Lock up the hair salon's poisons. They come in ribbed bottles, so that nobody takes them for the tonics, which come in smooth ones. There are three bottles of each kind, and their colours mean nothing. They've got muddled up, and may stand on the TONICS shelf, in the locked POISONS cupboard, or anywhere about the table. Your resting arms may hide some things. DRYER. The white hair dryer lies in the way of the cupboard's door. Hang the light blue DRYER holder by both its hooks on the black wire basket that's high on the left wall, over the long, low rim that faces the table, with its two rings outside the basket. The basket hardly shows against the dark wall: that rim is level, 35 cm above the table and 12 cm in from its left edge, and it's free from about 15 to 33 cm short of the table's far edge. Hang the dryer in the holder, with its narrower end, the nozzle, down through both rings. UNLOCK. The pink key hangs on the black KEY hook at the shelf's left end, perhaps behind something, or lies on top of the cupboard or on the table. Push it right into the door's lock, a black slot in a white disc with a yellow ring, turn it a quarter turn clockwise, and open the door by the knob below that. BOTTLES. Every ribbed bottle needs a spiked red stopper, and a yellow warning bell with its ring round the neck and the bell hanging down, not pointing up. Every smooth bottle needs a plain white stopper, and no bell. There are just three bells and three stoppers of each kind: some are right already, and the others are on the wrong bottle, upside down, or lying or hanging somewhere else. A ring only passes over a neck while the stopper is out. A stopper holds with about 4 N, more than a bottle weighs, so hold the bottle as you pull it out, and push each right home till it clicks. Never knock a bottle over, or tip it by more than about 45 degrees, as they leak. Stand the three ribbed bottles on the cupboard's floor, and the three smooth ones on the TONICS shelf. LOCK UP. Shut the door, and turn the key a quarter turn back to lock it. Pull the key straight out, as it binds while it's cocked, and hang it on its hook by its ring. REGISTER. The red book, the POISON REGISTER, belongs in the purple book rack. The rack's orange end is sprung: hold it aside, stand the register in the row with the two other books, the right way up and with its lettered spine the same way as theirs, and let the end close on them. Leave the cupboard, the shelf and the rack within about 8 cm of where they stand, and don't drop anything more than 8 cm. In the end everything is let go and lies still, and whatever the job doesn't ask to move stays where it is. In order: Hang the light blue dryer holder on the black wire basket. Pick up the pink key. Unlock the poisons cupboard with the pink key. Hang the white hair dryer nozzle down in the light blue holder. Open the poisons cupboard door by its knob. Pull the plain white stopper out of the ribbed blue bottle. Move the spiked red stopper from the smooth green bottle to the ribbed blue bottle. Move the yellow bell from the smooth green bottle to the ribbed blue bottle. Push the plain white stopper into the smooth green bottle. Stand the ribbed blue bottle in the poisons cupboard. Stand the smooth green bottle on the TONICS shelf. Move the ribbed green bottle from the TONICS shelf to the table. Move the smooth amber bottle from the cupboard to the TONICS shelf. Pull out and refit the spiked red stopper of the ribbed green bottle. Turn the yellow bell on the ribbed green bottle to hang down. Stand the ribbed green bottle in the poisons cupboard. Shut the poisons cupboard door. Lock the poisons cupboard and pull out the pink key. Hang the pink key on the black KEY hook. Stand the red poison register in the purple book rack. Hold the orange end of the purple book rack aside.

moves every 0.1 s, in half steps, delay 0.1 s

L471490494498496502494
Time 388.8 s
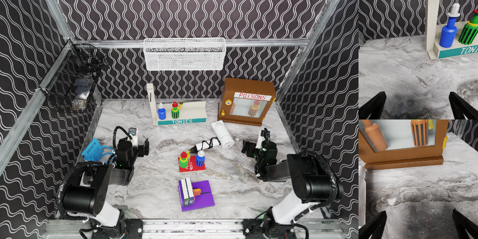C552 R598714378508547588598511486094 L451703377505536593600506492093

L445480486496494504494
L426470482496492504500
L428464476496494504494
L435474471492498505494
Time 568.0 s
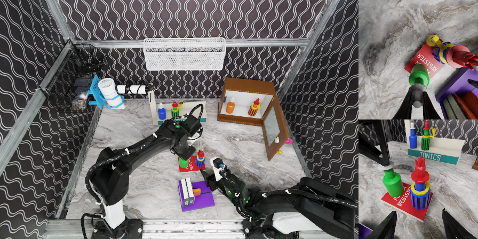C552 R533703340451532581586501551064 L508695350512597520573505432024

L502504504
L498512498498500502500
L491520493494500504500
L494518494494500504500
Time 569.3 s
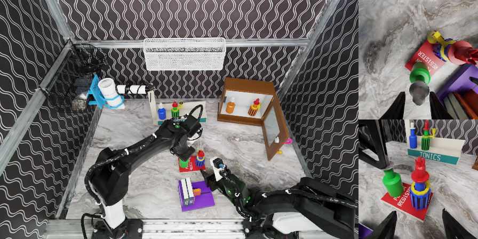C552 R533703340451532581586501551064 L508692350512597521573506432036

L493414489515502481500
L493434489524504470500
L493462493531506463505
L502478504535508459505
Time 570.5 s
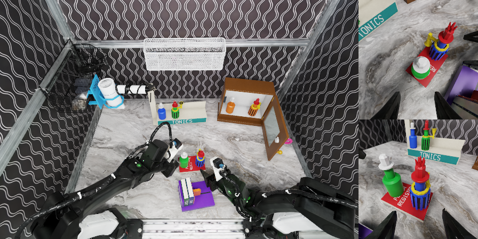C552 R533703340451532581586501551064 L497697342553567552570500429053

L513472517547514456500
L524460520543512460509
L530450522539510465509
L523468514534508469505
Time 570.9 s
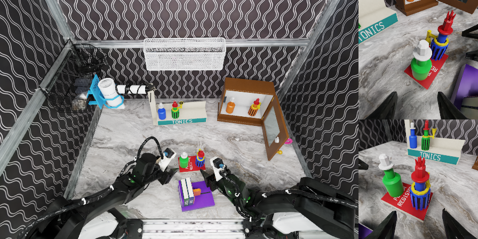C552 R533703340451532581586501551064 L496702341564550558568499426064

L519478511526506476500
L517474513524504478500
L517468515522504478500
L515468513520502478500
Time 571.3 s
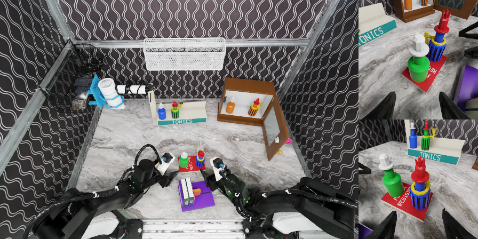C552 R533703340451532581586501551064 L497706341567542560567500426064

L515474509519502480500
L513476509517502483500
L511474511517502485500
L513468511517502485500
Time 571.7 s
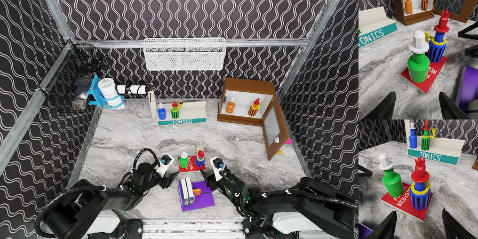C552 R533703340451532581586501551064 L497707340568539562567499426064

L513466511515504487500
L511466511511504489500
L511470509509504491500
L511474507507502493500
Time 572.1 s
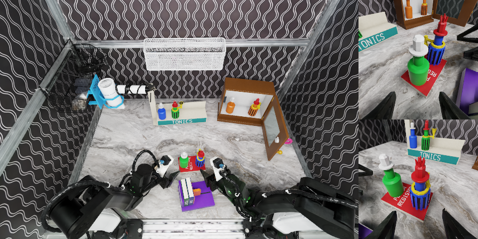C552 R533703340451532581586501551064 L497706341570536562567500426064

L511474507509502493500
L509476507507502493500
L507480507506502496500
L504488506
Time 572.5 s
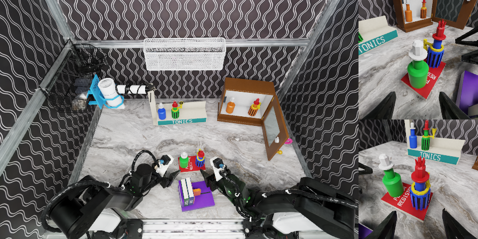C552 R533703340451532581586501551064 L498704341571533562566500425064

L504490506
L504492504
L502496502
hold
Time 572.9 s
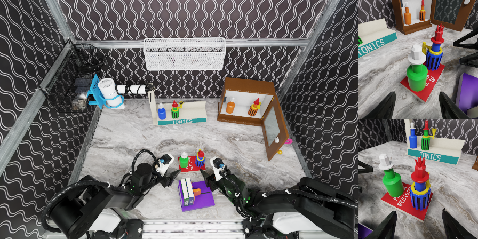C552 R533703340451532581586501551064 L499703342572531562566500425064

hold
hold
R489514519 L515512517
R481526536 L530522528
R477528538 L530524530
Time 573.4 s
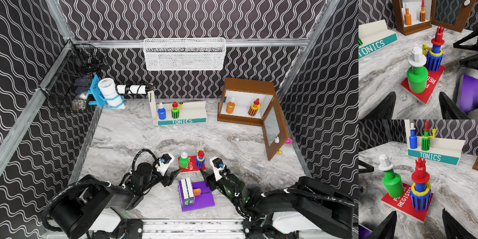C552 R532706342452534581586501551064 L500705344571532562566500425064

R477518534 L528518526
R474502530506496506500 L524508524506498496500
R476504530506496504500 L524508522506498496500
R484508521 L517508515
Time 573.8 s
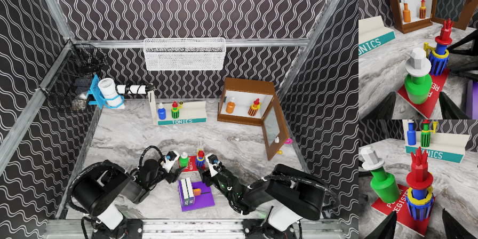C552 R529709348452533581586501550064 L505708348572532562565500424064

R487508515 L515506511
R489508513 L513506511
R491512515 L513512511
R491514515 L511514511
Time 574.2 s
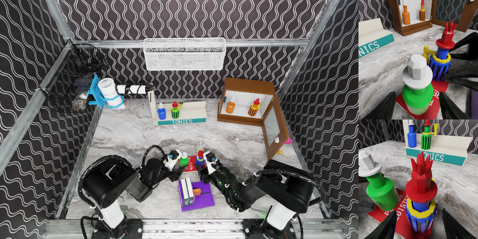C552 R527709350451531582586501551064 L507708350573530562565500424064

R493518513 L511516509
R493518513 L511518509
R497516508 L506516504
R498512504 L502514500
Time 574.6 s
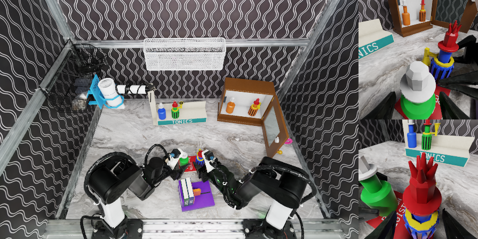C552 R526710353451531582586501551064 L509709351573529562565500424064

R500510500 L498512498
R500510498 L498514498
R502512498 L498514498
R502512498 L498514496
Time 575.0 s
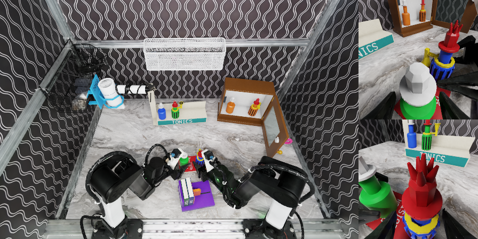C552 R526710353451531582586501551064 L509709352572530562565500424064

R502510500 L500508496
R502508500 L498504498
R502504500 L498504498
R500504498 L498506498
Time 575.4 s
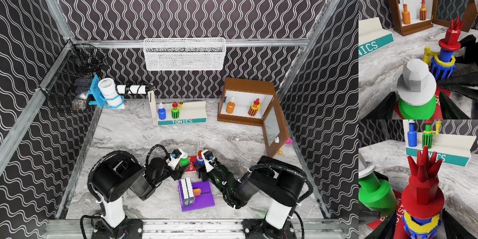C552 R526711353451531581586500552064 L510710351572530563566500424064

L498504498
L498504498
L498504498
hold
L498502498
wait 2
R502500500498502500471 L498502500498500500471
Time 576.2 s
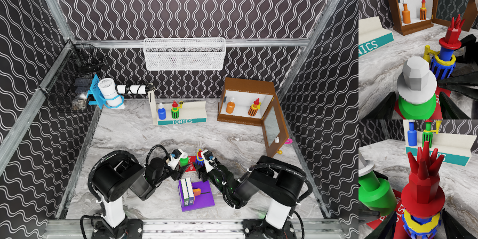C552 R526711353451532581586500552058 L509710351572530563566500425057

R502500500498502500471 L498502500500500500471
R502502500498500500485 L498500500500498500485
R502502500500500500492 L500500500500500500492
R500500500500500500492 L500500500500500500492
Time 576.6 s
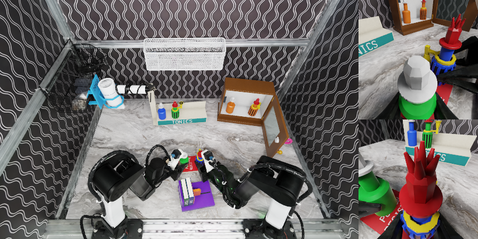C552 R526711353451532581586500552044 L509710351572530563566500425044

R500500498500500500492 L500500500500500500492
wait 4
R504470504 L500470504500498500490
R509440507498502500490 L500440506
R528440526500510500490 L503438534500486500490
R546448548502516504490 L507444564502478498490
R559478561500522500490 L511468587500470500490
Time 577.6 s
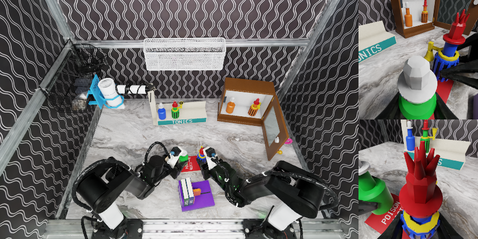C552 R530704356454531583588501548044 L509703354569530566569500428044

R544494545498516498490 L505486568498474500490
R538480547504514502490 L504488570498472500490
R541466557508514505490 L502484576500470500490
R550460568511518507490 L507474592502466498490
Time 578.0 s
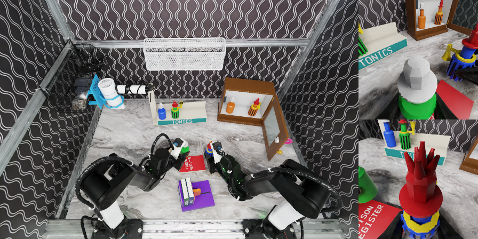C552 R542706364466537587593500536044 L510703366557533575579500439044

R539462555511514507490 L506470576504472496490
R534466553508512505490 L504472574504472496490
R539468557508514503490 L502476578504470498490
R549468566508516503490 L505474590504466498490
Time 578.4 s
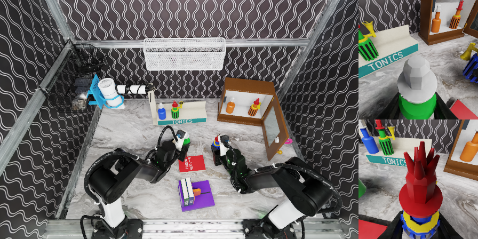C552 R549704371473536589596501529044 L511702375548533581586500449044

R540472555508514501490 L504472574504472498490
R540476553508514501490 L502472572504470496490
R543478557508514501490 L500474576504468498490
R552474568508516501490 L503474590504466498490
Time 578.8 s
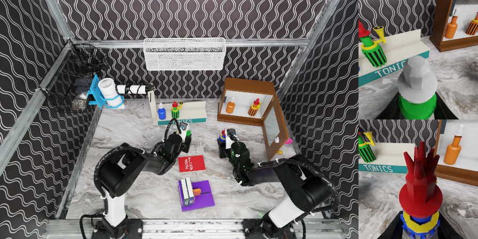C552 R557704378482536592598501519044 L512700386537532587592501461044

R543472557508514501490 L500476572504472498490
R542470555508514501490 L498476570504472498490
R545472559508516499490 L496478575502472498490
R556476568508518499490 L499478590502468498490
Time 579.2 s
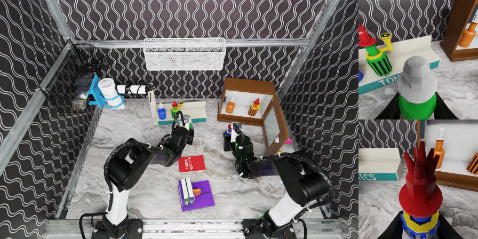C552 R566702387491535593600501509044 L514699396525532591596501473044

R547476556508516499490 L496478573504474498490
R548476554508516499490 L493486563502482498490
R551474558508518499490 L495494559502488500490
R562472569508520499490 L499494568502492500490
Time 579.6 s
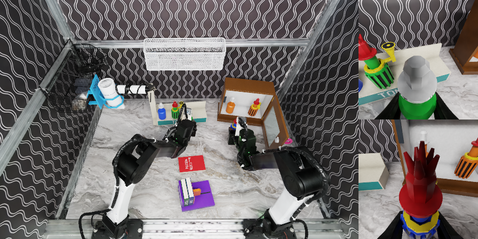C552 R574702395499535594600501500044 L515699406517532593598501482044

R553474556508518499490 L500490554504494500490
R553476556508518499490 L502486554
R551480562508518497490 L508484556
R556480574508520499490 L513484565
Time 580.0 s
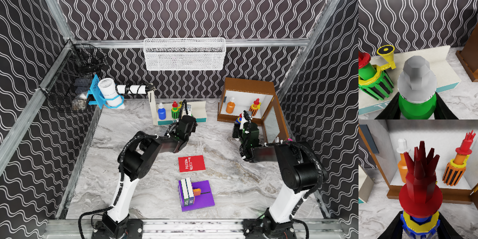C552 R583701405509535593600501491044 L515700415514532594599501485044

R549484584508516499490 L512488571
R539488589508512499490 L510494573
R521490567506506500490 L508494556
R515492563506502498490 L507504536
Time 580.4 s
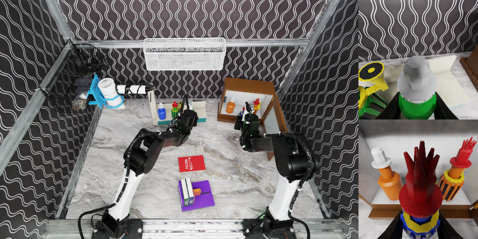C552 R589702416514534593599501485044 L516702424514531594599500486044

R511492561506502498490 L506512522
R509488561508500499490 L509508517
R508490556508500499490 L507506515
R508490548508500499490 L503506512
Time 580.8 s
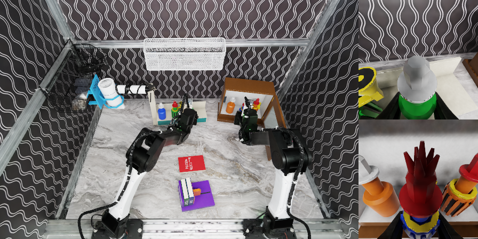C552 R591703424515535592599501483044 L517703425514531594599500486044

R508488548508500499490 L503506512
R507488544508498497490 L503506510
R507486532508498497490 L503506510
R504490524508498497490 L503506510
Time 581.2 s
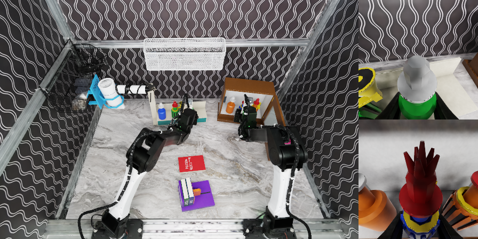C552 R591704428515535592599501483044 L517703426514530594599500485044

R501494518508498499490 L501506508
R501498518508500499490 L498506504
R501504518506500500490 L498506502
R501510516506500500490 L498506502
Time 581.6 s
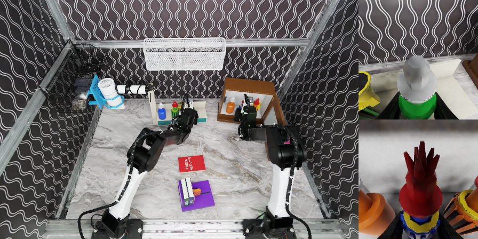C552 R591705429515533593599501483044 L517703426515530594599500485044

R503510514 L496506502
R503510510 L496506500
R503510508 L496506498
R503510508 L496506498
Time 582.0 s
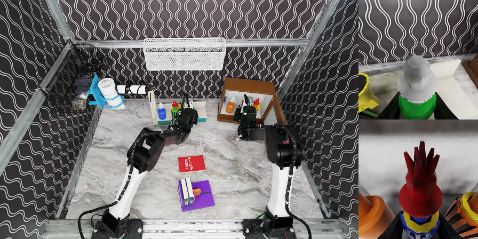C552 R591705430515532593599501483044 L517703427515529594599500485044

R503510508 L498506498
R503510508 L498506498
R502510506 L498506498
R502510502 L498506498
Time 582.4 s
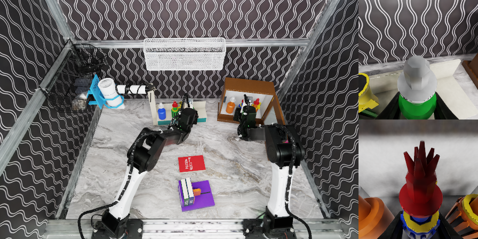C552 R591705431515531594599501483044 L517703427515529594599500485044

R502510498 L498504498
R502510498 L498506498
R502510498 L498504498
R502510498 L498506498
R502510498 L498506498
R502510498 L498504498
R502510496 L498506498
R502510496 L498504498
R502510496 L498504498
R502510496 L498504498
R502508496 L498506498
R502508496 L498504498
R502508496 L498504498
R502508496 L498506498
R502508498 L498504498
R502508498 L498504498
R500508496 L498504498
R502508498 L498504498
R502504496498500500514 L500502500500500500519
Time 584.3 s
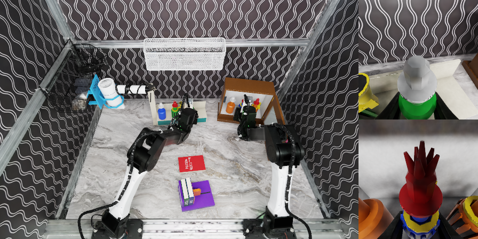C552 R592705431515530594599501484045 L517703427515530594599500484046

R502500496498500500512 L500498500500500500519
R498498496498498500508 L506492500500502500514
R488472505508496501500 L520468502508504495500
R482448497514496501500 L525454490511504493500
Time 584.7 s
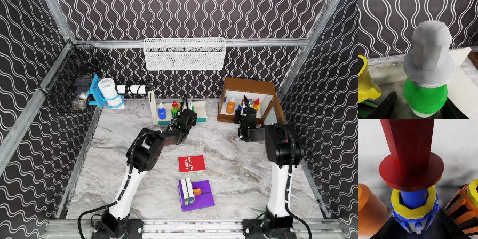C552 R593711429515538591599500484055 L515708425513536592599503485062

R479438488516496501500 L526444480513504491500
R476432476516498501500 L524438470515504489500
R476428470516498501500 L524418468517502489500
R473422466516496501500 L527414464517502489500
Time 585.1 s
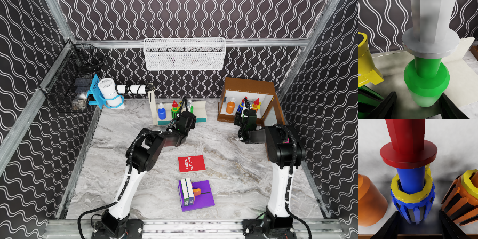C552 R593711425515539591599500484055 L513711422513538592599504485062

R471414464518496501500 L531410463517504489500
R464402457520498500500 L524396452519502486500
R460384453526498502500 L515378441521500486500
R463376469532500501500 L516376453523500484500
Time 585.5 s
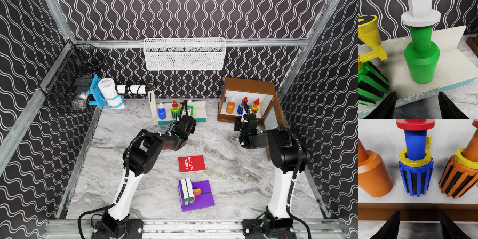C552 R589711413513543589599498486055 L512710411513542590598507483062

R446384500540498501500 L496378474530498480500
R428400528544498500500 L475392494536498479500
R413416535546496500500 L458408497538496479500
R426426534542498503500 L469402511538498479500
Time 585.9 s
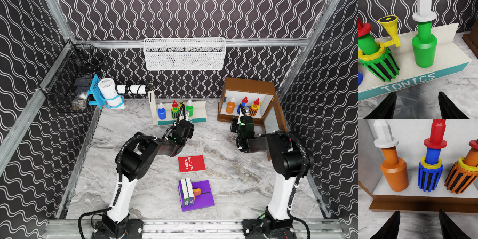C552 R579709413511537592599497490055 L505712405511541591598508484062

R456420532538502503500 L477388518542498477500
R482406530537504505500 L490374521546502474500
R490398531537504507500 L493376519546504476500
R490404527533504507500 L495382518542504477500
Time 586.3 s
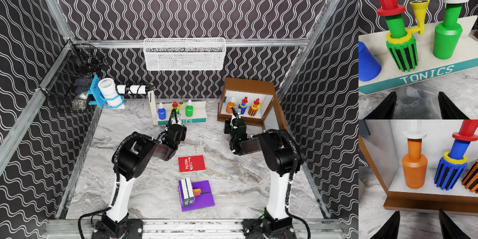C552 R576709414511535593599497490055 L498712405510536593599507486062

R490410525531502506500 L501384518540502479500
R488412523531502506500 L507386517538504479500
R492418521529502506500 L509388515539504481500
R493432515522500504500 L507390515537504481500
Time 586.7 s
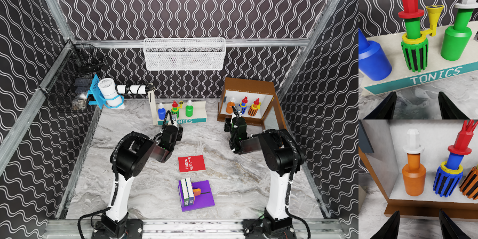C552 R576705416512529595599498488055 L494711405510532594599506487062

R493448509516500503500 L505392516537502481500
R492462505512498503500 L507394515537502481500
R494476502506498502500 L513394515535502481500
R496494500 L519396515533504483500
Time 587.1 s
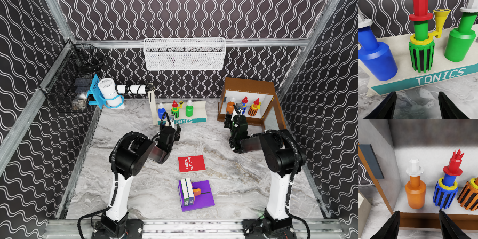C552 R575698417512521597599501488055 L492710405510529595599506488062

R498504498 L521398514531504484500
R498506498 L521402514529504484500
R498508498 L519402515529504484500
R498508498 L519402515529502484500
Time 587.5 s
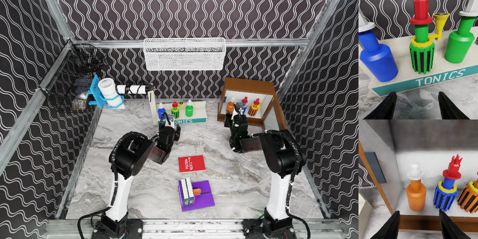C552 R575697417512521597599501488055 L492709406511528595599505487062

R498506498 L519408513527502486500
R498508498 L515426511523502488500
R498506498 L513450509515502491500
R500506498 L509474507508500495500
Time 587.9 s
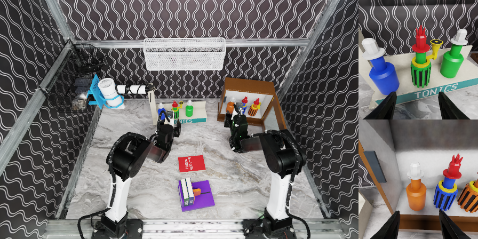C552 R575698417512521597599501488055 L493699407513517598599501487062

L506490504
hold
hold
L502504500
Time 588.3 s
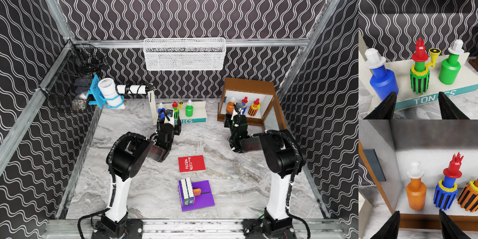C552 R575698417512522597599500488055 L494697408513515598599500487062

hold
L502504500
L502504498
L502506498
L502506498
L500506500
L500506500
L500504500
L500504500
L498504500
hold
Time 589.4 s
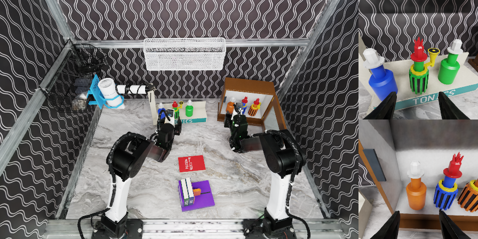C552 R575698417511522597599500488055 L494698408513516598599500487062

hold
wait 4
R500508528500500500504 L504510524502500500500
R500516548 L509518543
R498518554 L510524545504500500500
